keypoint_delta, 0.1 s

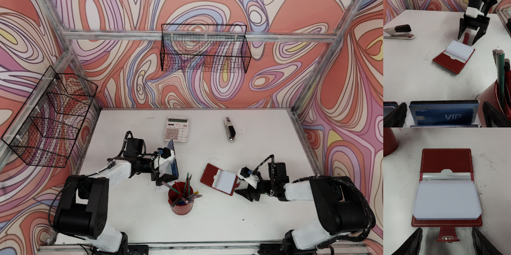R 221 868 383, -73 60 32, 41 0 91, 61. L -65 771 416, 88 45 18, 19 1 -98, 93. Camera 891, 1 77 63, 100 -1 0

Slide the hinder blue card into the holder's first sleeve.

R500500500502500503498500495 L499499500501499496498500505
